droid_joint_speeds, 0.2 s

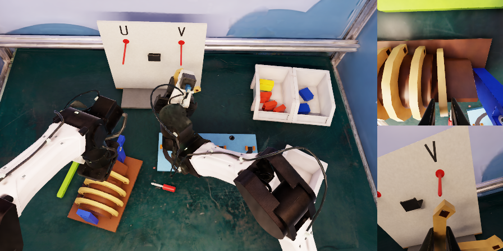R joints 43 125 78 46 43 20, 500 1 182, 100 -1 -5, -3 -95 -32, 13. L joints -22 100 74 -63 0 -95, 288 185 81, 0 1 -100, 95 -30 0, 21. Camera -2 -3 859, 48 -4 -88, -2 -100 3

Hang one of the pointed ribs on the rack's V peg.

[-0.01, 0.00, -0.02, 0.02, -0.01, 0.01, 1.00, 0.00, 0.00, 0.00, 0.00, 0.00, 0.00, 0.79]
